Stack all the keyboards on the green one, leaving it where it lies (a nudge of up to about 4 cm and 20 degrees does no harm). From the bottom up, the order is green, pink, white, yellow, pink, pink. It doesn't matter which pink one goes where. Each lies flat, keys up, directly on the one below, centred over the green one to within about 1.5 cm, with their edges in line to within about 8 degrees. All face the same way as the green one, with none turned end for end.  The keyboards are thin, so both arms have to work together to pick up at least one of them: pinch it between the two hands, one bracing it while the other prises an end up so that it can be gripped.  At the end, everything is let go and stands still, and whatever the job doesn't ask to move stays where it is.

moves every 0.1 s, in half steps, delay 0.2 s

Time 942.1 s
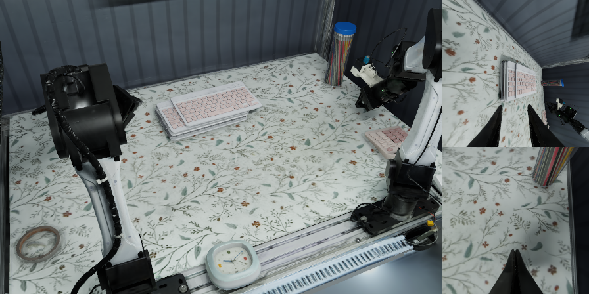C540 R606666494468578553586501551000 L447645461538549578555420524034

L510514474490504498500
L509512476492502499500
L506510479492502499500
L504508484494502500500
L501504492
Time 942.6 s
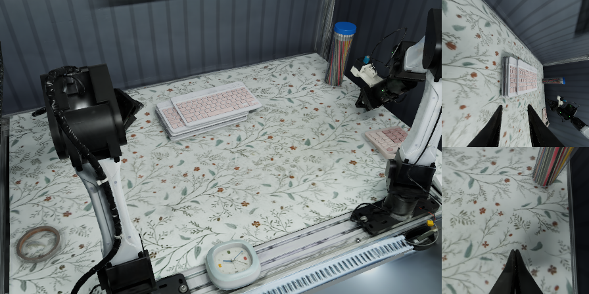C540 R606666494468578553586501551000 L448647458539552576555421526034

L499504497
hold
hold
hold
hold
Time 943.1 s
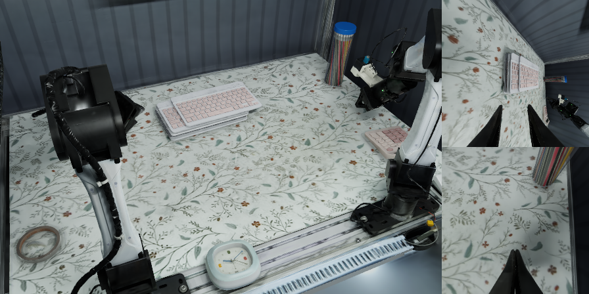C540 R606666494468579553586500550000 L448647457540553575555421527034

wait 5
R476486506
R453470512500502500500
R416464524
R386460536502506501500
R374470540502510501500
R377478544499516502500
R381484550502518501500
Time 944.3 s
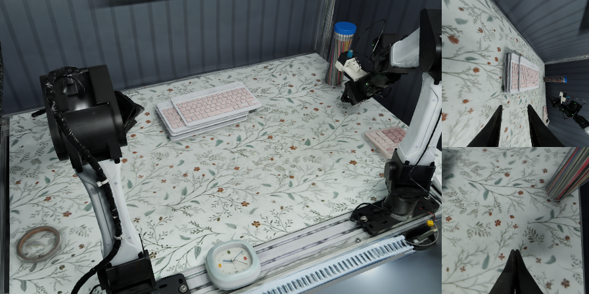C540 R586661497468579552584499554000 L448647457540553575555421527035

R383494555501520503500
R380508551499518502500
R379512549499518502500
R379514551502518501500
R377514550502518501500
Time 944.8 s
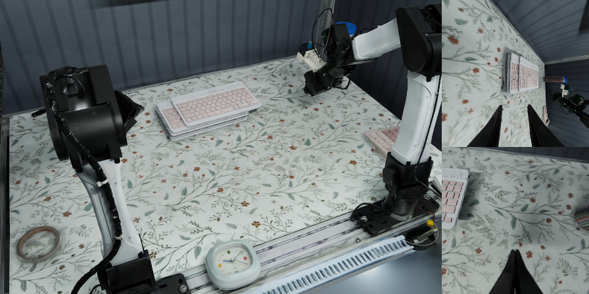C540 R562660504470579553586499551000 L448647458540553575555421526035

R377524550502518501500
R378532546500518500500
R406546533498516499500
R431556523496514499500
R470548512496512499500
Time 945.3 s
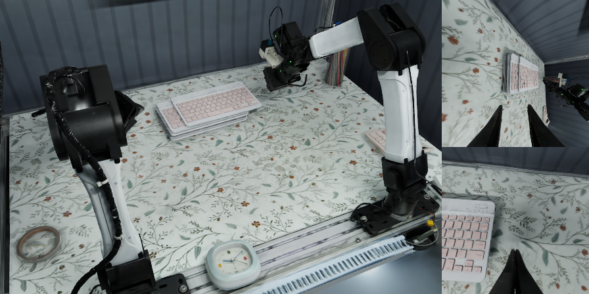C540 R534663513471578556588499547000 L448647458540553575555421526035

R488532510498510499500
R493516506500508500500
R492510505
R492510505
R490510505
